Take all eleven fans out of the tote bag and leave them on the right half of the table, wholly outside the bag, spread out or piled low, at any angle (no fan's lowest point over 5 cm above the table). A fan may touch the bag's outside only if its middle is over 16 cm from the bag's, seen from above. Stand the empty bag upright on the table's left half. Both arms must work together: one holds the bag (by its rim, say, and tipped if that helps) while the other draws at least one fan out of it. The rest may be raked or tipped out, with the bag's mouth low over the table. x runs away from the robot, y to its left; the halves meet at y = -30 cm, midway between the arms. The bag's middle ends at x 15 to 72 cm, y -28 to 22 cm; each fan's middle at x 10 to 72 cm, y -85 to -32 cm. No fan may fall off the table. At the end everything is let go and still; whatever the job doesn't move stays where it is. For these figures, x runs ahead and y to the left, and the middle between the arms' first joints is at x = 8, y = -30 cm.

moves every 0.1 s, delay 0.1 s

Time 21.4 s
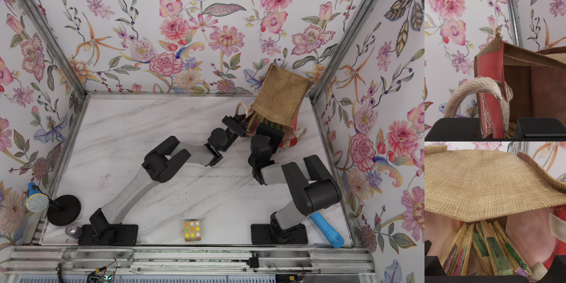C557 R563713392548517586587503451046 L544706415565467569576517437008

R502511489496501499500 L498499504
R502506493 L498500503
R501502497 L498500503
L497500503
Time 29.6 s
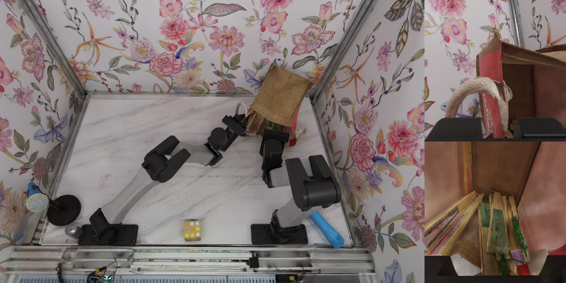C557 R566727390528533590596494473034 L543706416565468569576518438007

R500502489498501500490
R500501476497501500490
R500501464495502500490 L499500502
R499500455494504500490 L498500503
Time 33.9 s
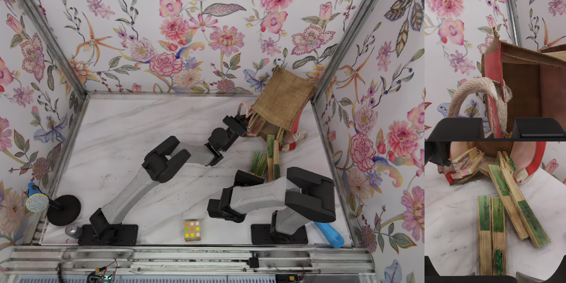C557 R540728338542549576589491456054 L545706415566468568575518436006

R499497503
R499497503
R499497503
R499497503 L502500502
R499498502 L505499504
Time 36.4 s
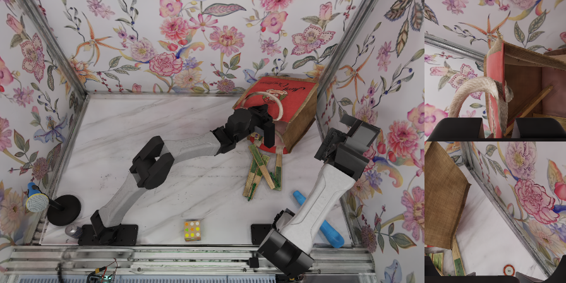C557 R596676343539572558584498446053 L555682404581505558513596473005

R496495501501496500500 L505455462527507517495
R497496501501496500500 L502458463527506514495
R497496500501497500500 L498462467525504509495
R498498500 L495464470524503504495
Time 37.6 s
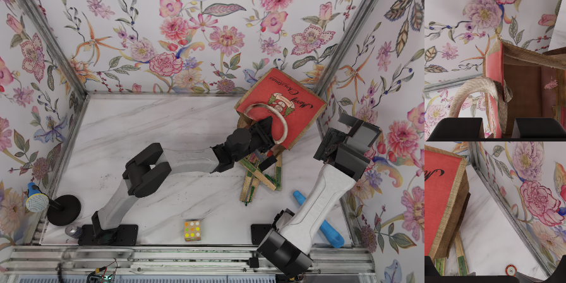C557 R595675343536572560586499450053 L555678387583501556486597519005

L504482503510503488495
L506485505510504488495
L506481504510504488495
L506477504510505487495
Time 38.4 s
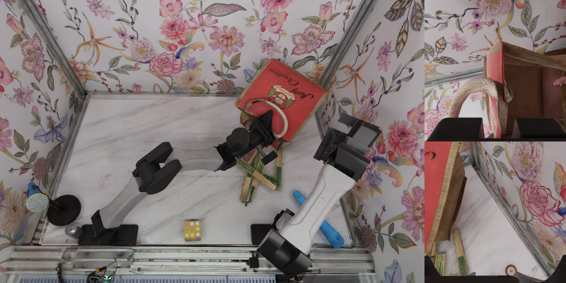C557 R595675343536572560586499450053 L557678394581487558495595529005

L509481500511507489495
L508480500511507489495
L508473500511507489495
L508466499511507489495
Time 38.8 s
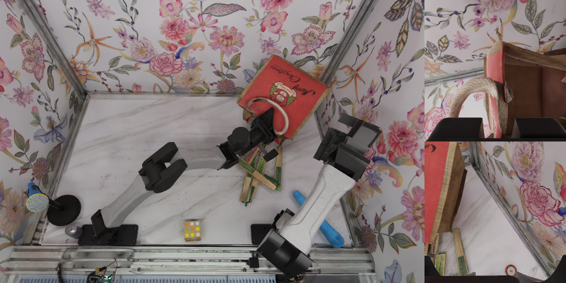C557 R595675343536572560586499450053 L559678398580480557499594534005

L507459497511507489495
L506456496510507489495
L505456493510507490495
L504459491509507492495
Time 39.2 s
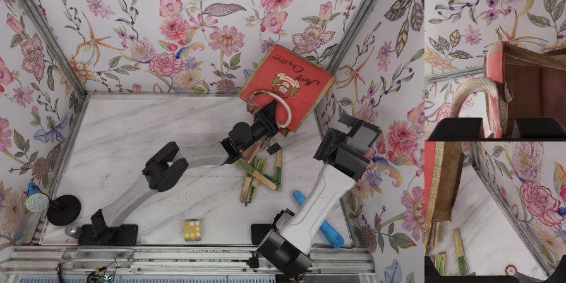C557 R595675343536572560586499450053 L560670401578471555506591540005

L503466488508507494495
L502471487507507495495
L502476486506507496495
L502474486506507496495
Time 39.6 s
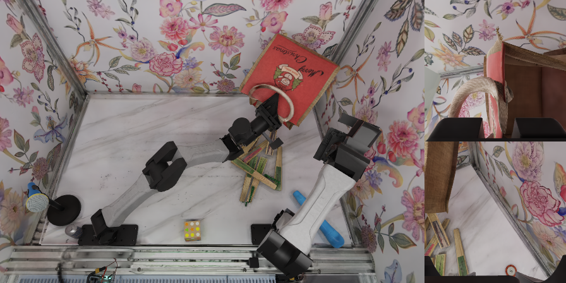C557 R595675343536572560586499450053 L559662401577465554509589544005

L501475487505507496495
L501475487505507496495
L501475487505507495495
L501475487505507495495
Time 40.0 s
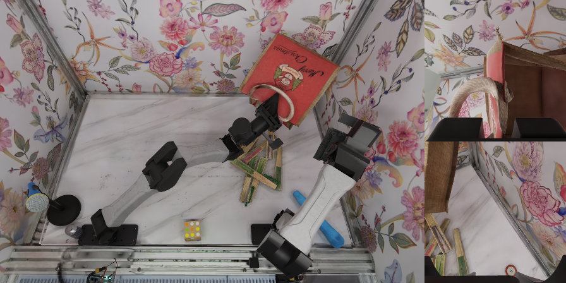C557 R595675343536572560586499450053 L559662401577465554509589545005

L501475487505507495495
L501475487505507495495
L500475488505506495495
L499477490504504495495
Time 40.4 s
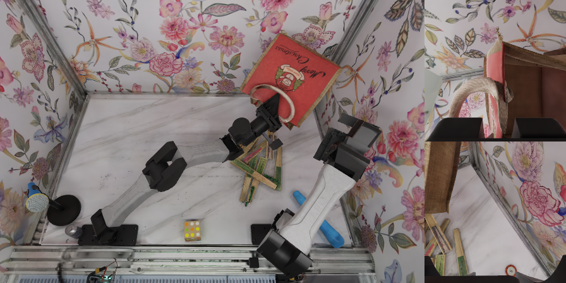C557 R595675343536572560586499450053 L560662400578464551510588546005

L498479493503503496495
L497482495502502497495
L497487496
L498494499
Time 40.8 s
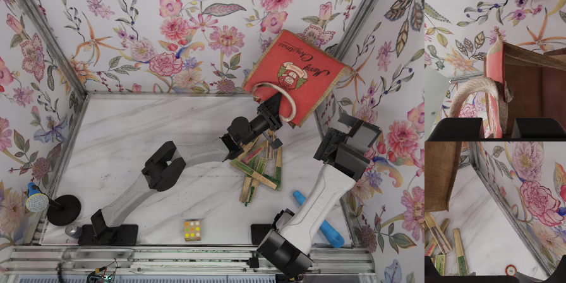C557 R595675343536572560586499450053 L560657398579460547515586548005

L500502501
L502510503
L504514503497499503495
L504514503497499503495
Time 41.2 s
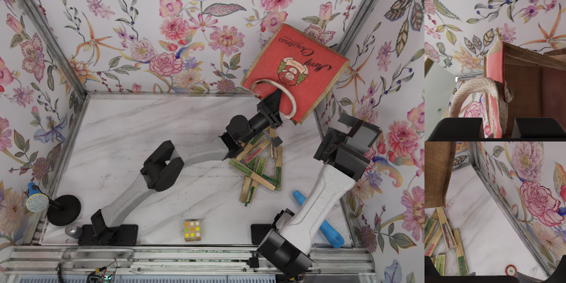C557 R595675343536572560586499450053 L559652397578457546518585550005

L503514503497499503495
L503513503497499503495
L503513503497499503495
L503512503498499502495
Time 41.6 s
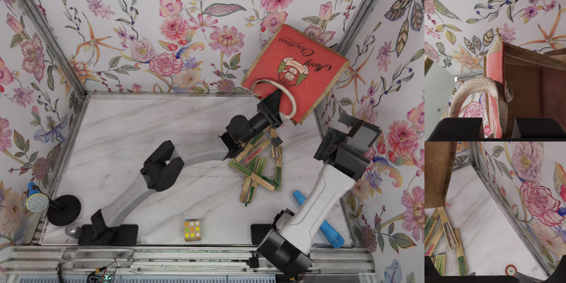C557 R595675343536572560586499450053 L559653397578458546517585549005

L503511502
L502509502
L502509502
L502509502
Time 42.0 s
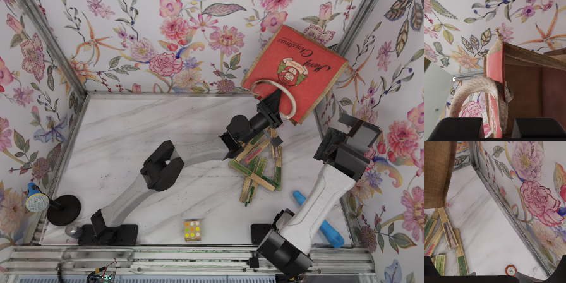C557 R595675343536572560586499450053 L559653397578458547517586548005

L502508501
L502508501
L501508501497501501495
L500508502494502500495
L496509504485505499495
L491508505478508498495
L486501508472510496495
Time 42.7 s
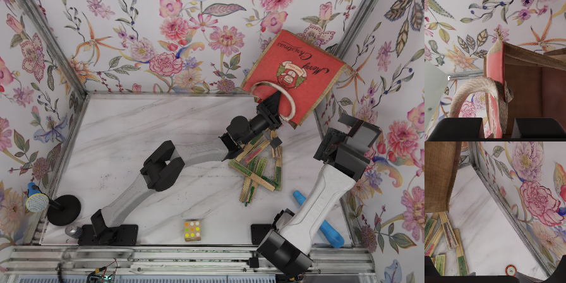C557 R595675343536572560586499450053 L560659398579463548517590541005

L480484510469511491495
L474471516469510487495
L472468518468511486495
L475475519467511487495
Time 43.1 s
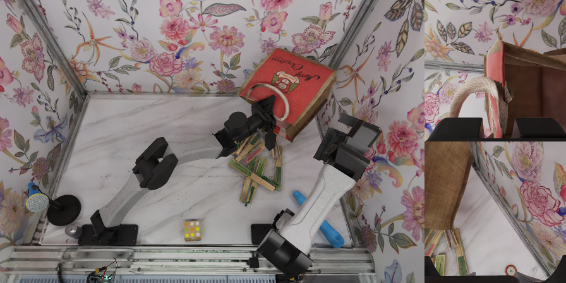C557 R595675343536572560586499450053 L556665403583478552521597508005

L479487517465511489495
L484495514463509490495
L488496510463508490495
L488486505463505489495
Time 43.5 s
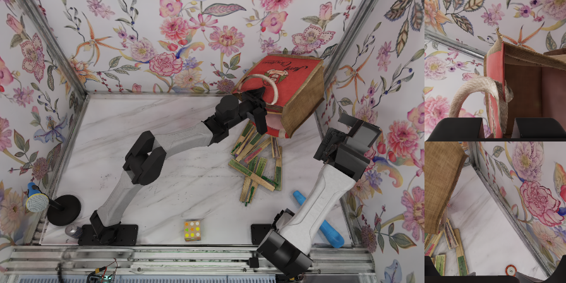C557 R595675343536572560586499450053 L550667411584489553529592474005

L486476503464503487495
L483472503464500486495
L480474505464499487495
L479480506464498488495
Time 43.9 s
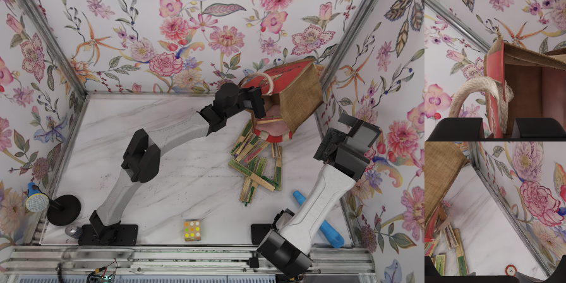C557 R595675343536572560586499450053 L547668415584502555535575444005

L480488506465498489495
L486499504471499492495
L492513502475500496495
L499524499481501499495
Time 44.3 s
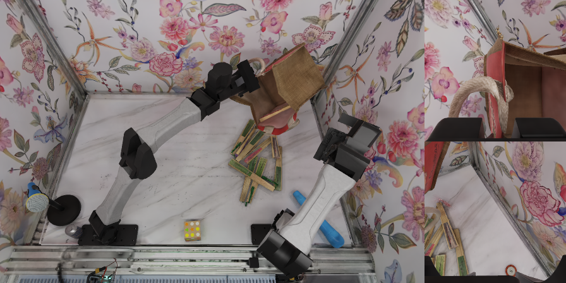C557 R595675343536572560586499450053 L540658418582506557546553429005

L502528497486502502495
L502522496490502502495
L502511497494502500495
L501504498496501499495
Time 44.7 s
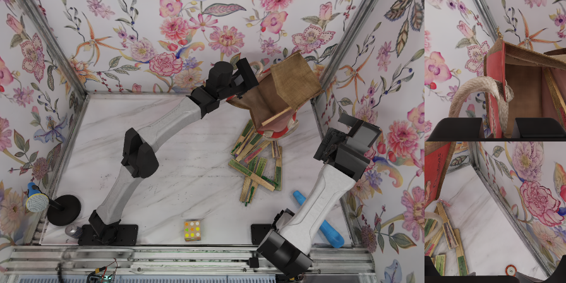C557 R595675343536572560586499450053 L540664418582514556545546423005

L501501499497501498495
hold
hold
hold
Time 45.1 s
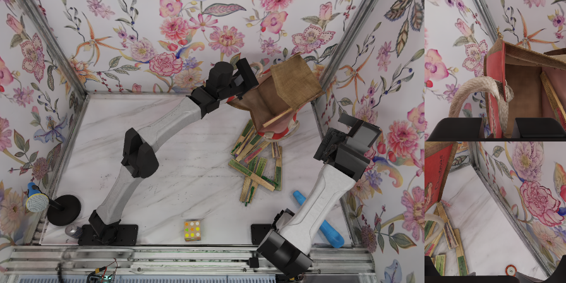C557 R595675343536572560586499450053 L541664417583515555544543421005

hold
hold
hold
L500498500
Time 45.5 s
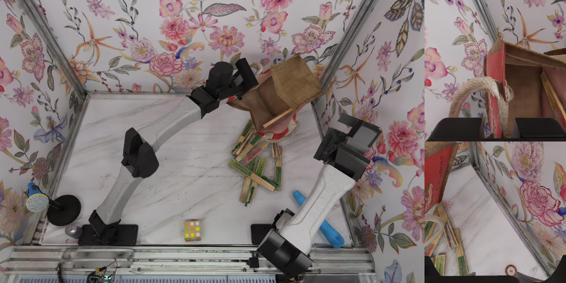C557 R595675343536572560586499450053 L541665418583515554544542421005

L500497500
L501497499
L500497500
hold
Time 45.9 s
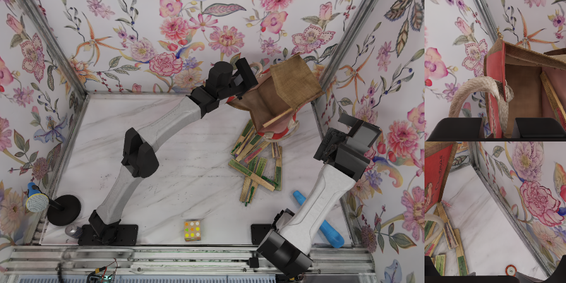C557 R595675343536572560586499450053 L541665418583515554545542421005

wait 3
L502499499503501502495
L504499498505503503495
L509498494512506508495
L514499491518509512495
L517500488524512515495
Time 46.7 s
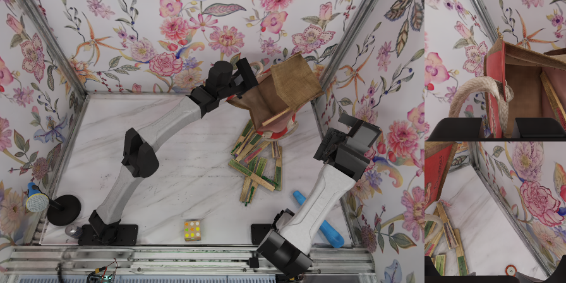C557 R595675343536572560586499450053 L541663418583514554542548423005

L522502483527515518495
L524503480529516519495
L524505480531516520495
L523505479532515520495
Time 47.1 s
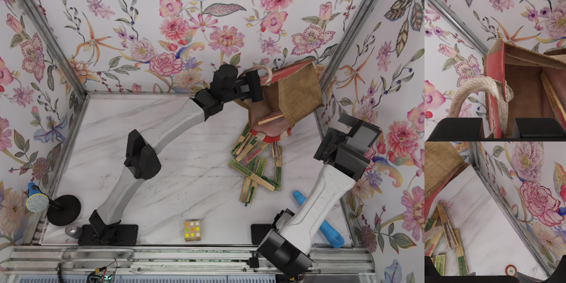C557 R595675343536572560586499450053 L546663414587514546524571434005

L521506478533514520495
L519508475533513520495
L518509473534512519495
L515499469537511516495
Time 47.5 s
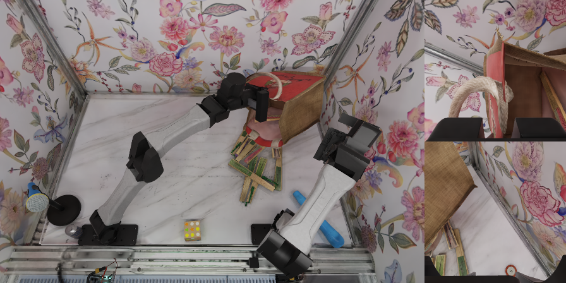C557 R595675343536572560586499450053 L553667407590519539500589454005

L511480466540511512495
L507463466543510508495
L504448469546509504495
L499452472544507501495
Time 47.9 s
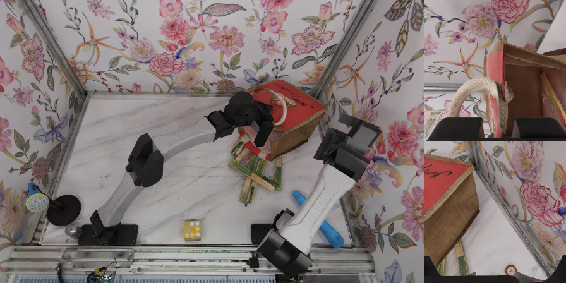C557 R595675343536572560586499450053 L558677397591527532478596482005

L495461475541505499495
L489470478535502496495
L486472480532501493495
L482470483528499488495
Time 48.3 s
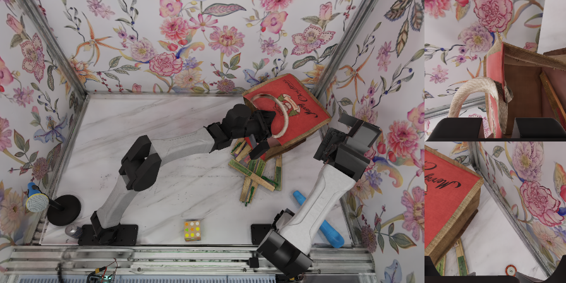C557 R595675343536572560586499450053 L558677389593520531474596513005

L480472485524498486495
L482475489521498486495
L484477492518497487495
L488478496516497488495
